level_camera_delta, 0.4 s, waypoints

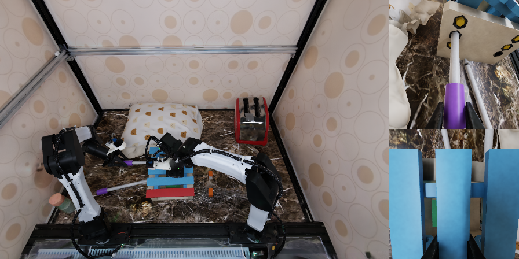R -102 717 372, -35 92 17, -5 -20 98, 32. L -336 781 446, 82 56 -14, 2 -27 -96, 25. Camera 866, 0 76 64, 100 0 0

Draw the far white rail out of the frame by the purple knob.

R500500500500500500496 L498501503501500500516
